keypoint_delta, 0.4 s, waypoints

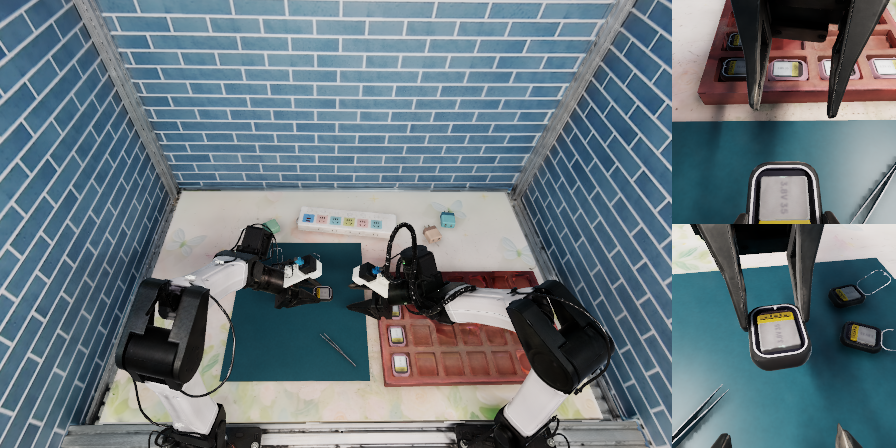R 56 782 420, -89 43 14, 14 -2 99, 52. L -37 774 426, 86 51 2, 2 0 -100, 36. Camera 881, 1 77 64, 100 -2 0

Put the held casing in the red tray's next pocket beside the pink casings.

R491496522504486459481489469 L500500500500500507500500493
